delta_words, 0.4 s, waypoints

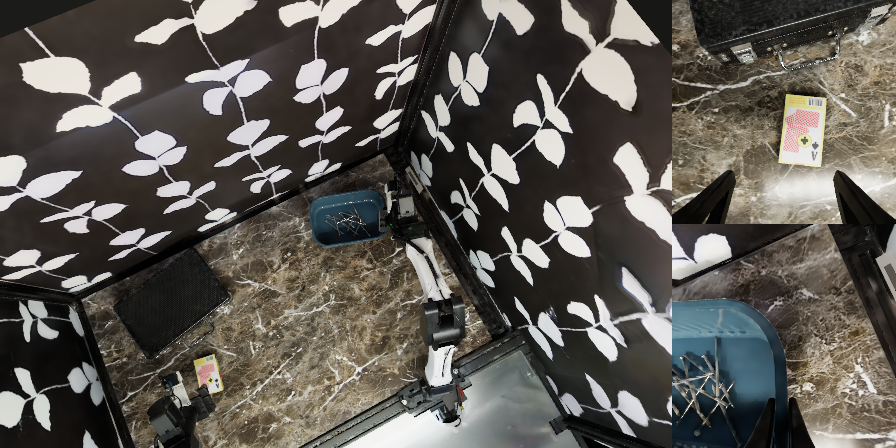R 166 1328 382, -22 85 48, 97 17 15, 7. L -388 1289 -147, -18 87 45, 93 0 38, 79. Camera 1415, 1 97 25, 100 -1 0

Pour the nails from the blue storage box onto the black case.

R left 2 up 4 away 2 tipaway 1 tipleft 1 close 7 L right 0 open 1
